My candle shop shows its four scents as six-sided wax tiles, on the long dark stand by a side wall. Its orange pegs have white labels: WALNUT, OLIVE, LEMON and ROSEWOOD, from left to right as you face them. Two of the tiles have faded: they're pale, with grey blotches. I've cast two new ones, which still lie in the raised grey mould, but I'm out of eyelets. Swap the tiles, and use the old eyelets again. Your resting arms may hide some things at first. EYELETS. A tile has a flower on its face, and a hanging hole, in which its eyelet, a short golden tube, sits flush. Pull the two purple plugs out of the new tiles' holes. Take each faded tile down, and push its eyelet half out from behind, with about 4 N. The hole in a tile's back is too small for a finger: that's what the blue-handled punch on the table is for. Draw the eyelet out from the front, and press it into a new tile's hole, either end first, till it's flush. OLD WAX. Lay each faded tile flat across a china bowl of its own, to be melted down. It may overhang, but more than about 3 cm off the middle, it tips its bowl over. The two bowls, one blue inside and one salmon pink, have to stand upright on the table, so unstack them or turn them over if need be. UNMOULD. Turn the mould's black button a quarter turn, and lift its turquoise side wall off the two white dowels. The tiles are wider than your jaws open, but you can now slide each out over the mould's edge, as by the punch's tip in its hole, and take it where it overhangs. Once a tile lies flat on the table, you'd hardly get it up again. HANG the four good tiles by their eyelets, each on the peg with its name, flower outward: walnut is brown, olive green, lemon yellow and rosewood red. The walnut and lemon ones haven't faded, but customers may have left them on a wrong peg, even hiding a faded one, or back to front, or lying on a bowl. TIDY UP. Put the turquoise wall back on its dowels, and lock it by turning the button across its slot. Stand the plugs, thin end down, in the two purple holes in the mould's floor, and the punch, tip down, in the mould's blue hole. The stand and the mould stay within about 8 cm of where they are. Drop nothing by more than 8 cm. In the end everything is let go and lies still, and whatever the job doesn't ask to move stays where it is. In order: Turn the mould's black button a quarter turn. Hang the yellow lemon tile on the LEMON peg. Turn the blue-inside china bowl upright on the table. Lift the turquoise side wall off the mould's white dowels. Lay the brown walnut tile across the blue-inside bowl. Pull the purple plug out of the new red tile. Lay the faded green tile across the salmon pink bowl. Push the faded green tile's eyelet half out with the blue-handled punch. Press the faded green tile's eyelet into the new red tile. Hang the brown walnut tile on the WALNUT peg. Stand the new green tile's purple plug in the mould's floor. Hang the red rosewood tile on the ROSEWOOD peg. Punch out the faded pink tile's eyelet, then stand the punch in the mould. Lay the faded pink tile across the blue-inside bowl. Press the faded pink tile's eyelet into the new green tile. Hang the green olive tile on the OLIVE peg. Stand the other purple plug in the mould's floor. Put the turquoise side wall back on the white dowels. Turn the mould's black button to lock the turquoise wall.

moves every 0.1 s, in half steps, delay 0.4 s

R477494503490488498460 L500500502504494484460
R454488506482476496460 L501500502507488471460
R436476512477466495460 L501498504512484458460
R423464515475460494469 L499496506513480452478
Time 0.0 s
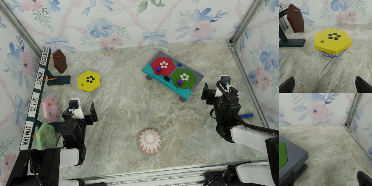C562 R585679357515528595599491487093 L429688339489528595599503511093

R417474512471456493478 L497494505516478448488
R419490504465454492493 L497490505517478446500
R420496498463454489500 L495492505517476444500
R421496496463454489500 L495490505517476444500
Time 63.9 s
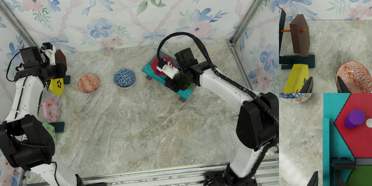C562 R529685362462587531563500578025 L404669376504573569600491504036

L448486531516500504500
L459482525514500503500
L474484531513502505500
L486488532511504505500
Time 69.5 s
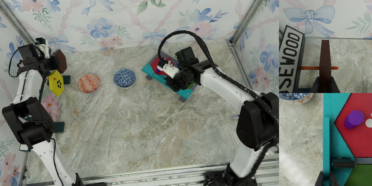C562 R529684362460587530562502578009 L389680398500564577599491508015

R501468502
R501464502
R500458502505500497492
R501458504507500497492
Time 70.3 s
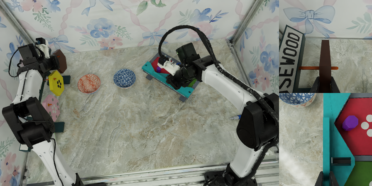C562 R529679362460587528562503578009 L389680398500564577599491508015

R560440514507502496492
R586450520508504494492
R602454522508504494492
R576456516512502494492
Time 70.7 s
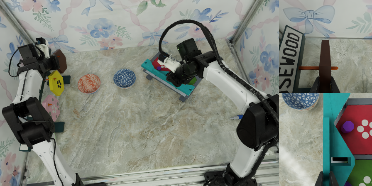C562 R529673362459587527561504579009 L389680398500564577599491507015

R571450514513498495492
R573446513513498495492
R583440515513498497492
R570446516513500497492
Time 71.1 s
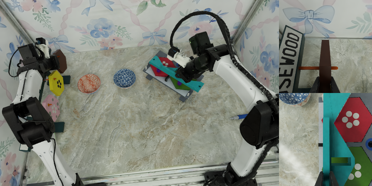C562 R540670364460588526563506577009 L389680398500564577599491507015

R575452513512500494492
R573456511510498494492
R581456513510496494492
R569466512508498494492
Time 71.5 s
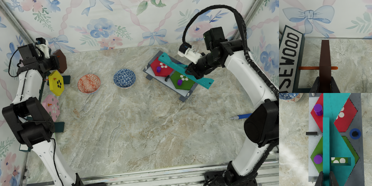C562 R551666367459587527563506577009 L389680398500564577599491507015

R573482513504498493492
R575498511499498494492
R585500514497496493492
R570500510499498494492
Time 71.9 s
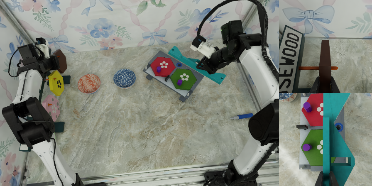C562 R562659369459586531564503577009 L389680398500564577599491507015

R566518509499498494492
R560538506499496494492
R565556511499496494492
R551552510497498493492
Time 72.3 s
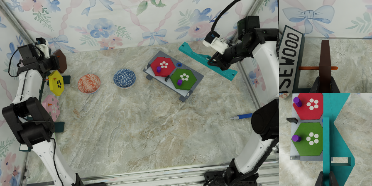C562 R574657371459586531564503577009 L389680398500564577599491507015

R545568510497498493492
R532578512499496494492
R530594511499496496492
R525574514
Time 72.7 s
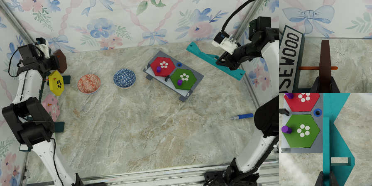C562 R583660372459586531564502577009 L389680398500564577599491507015

R531574517503500495492
R533578518506500493492
R533590516503500495492
R529574515503500495492
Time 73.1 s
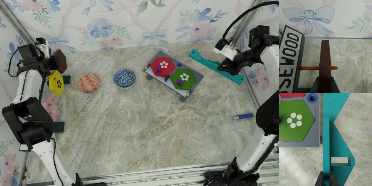C562 R587671372458586528562505578009 L389680398500564577599491507015

R527576517503500495492
R522572511503500495492
R521574509501498494492
R517558506
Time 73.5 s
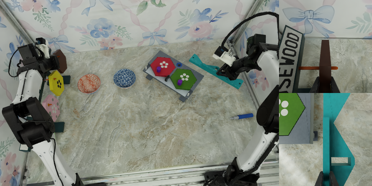C562 R591682373458586528562505578009 L389680398500564577599491507015

R515552506501500494492
R512546503501502494492
R510546500
R510544500
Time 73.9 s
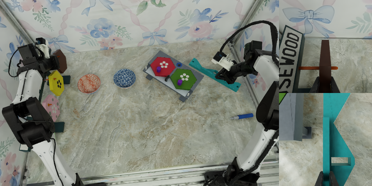C562 R592692375458586528562504578009 L389680398500564577599491507015

R511542498
R511540498
R511538496
R511538496
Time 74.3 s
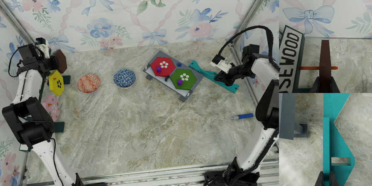C562 R593697375458586529562503579009 L389680398500564577599491507015

R509538496
R510532494
R510526494
R510522494
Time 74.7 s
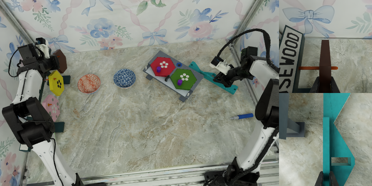C562 R593700375458586530562502579009 L389680398500564577599491507015

R510520494
R510520494497502495492
R510522492495502495492
R510520492495502497492
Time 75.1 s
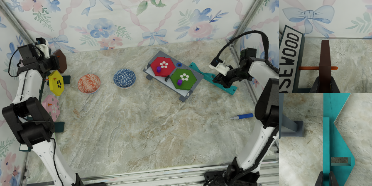C562 R593702376458586530561502579009 L389680398500564577599491507015

R510514494
R509508496
R507504497
R505504497
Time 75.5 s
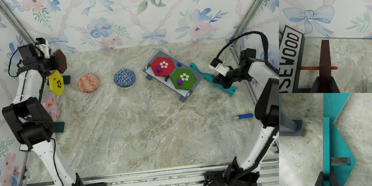C562 R593703375458586530562503579009 L389680398500564577599491507015

hold
hold
hold
hold
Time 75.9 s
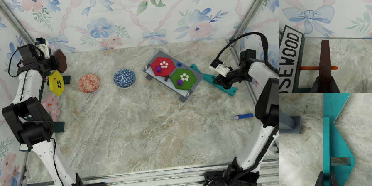C562 R594704375459587529562503578009 L389680398500564577599491507015

R498500500500500500520 L503496497
R498500500500500500520 L506492493
R498500500500500500516 L513492495
L520492494
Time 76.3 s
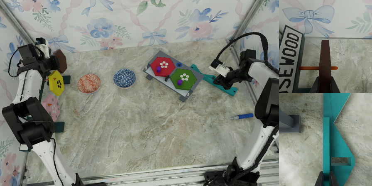C562 R594704375460587529562503578009 L389680398500564577599491507015

L526492494
L534492496
R505474495 L550490497
R512450491 L564488496
